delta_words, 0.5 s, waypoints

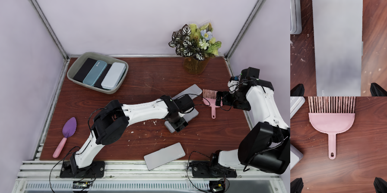R 402 703 390, 5 97 25, 98 0 -19, 94. L 155 794 344, 26 95 19, 57 1 -83, 89. Camera 846, 0 85 53, 100 0 0

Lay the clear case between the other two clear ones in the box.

R right 0 tipaway 0 open 1 L right 2 down 24 tipright 1 close 1
